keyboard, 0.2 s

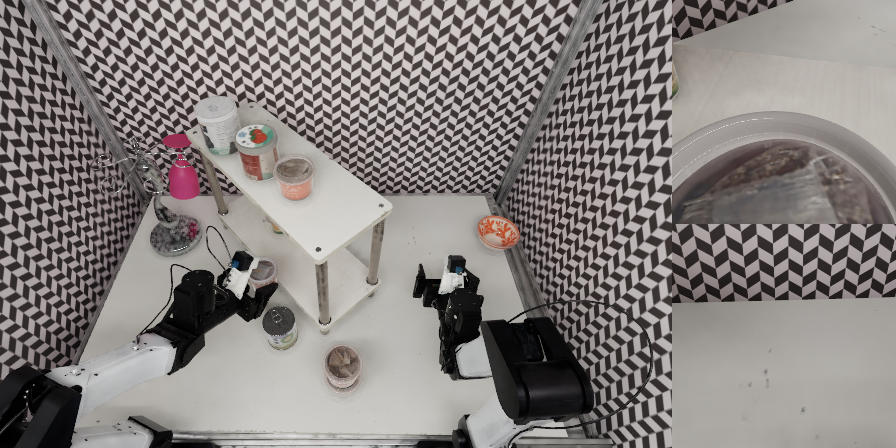R 247 756 485, 3 18 98, 100 0 -3, 90. L -170 729 440, 56 37 74, 79 0 -61, 58. Camera 883, -1 77 64, 100 1 0

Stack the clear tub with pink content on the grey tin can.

L> d14 f2 s25 i1 e1 x40
